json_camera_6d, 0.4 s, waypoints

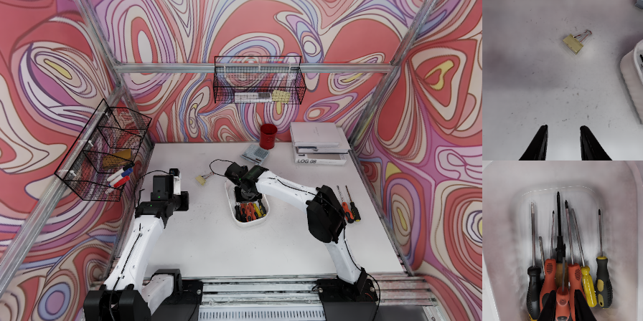R 26 160 923, -2 39 92, 99 -13 8, 17. L -232 145 834, 1 1 100, 100 -1 -1, 30. Camera 898, 0 -64 -77
{"right": {"position": [0.026, 0.160, 0.923], "rotation": [-0.151, -0.910, 0.386, 0.988, -0.130, 0.080], "gripper": 0.017}, "left": {"position": [-0.232, 0.145, 0.834], "rotation": [-0.007, -1.000, 0.013, 1.000, -0.007, -0.008], "gripper": 0.030}}

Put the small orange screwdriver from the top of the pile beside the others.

{"right": {"position": [0.022, 0.179, 0.947], "rotation": [-0.141, -0.915, 0.378, 0.989, -0.118, 0.084], "gripper": 0.018}, "left": {"position": [-0.231, 0.145, 0.834], "rotation": [-0.007, -1.000, 0.012, 1.000, -0.007, -0.008], "gripper": 0.030}}
